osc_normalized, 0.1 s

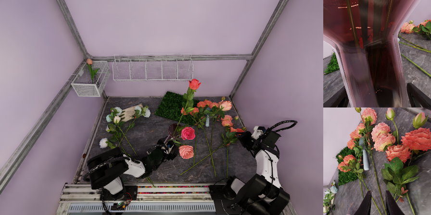R 278 -406 142, 79 13 -60, -43 -59 -68, 23. L 245 2 115, 78 -59 -19, -62 -75 -22, 86. Camera -121 60 878, 65 0 -76, 0 -100 -1

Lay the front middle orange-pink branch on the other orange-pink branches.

[0.002, 0.003, -0.001, 0.000, 0.000, 0.000, 0.50, -0.063, -0.017, 0.001, 0.004, -0.006, -0.002, 0.04]
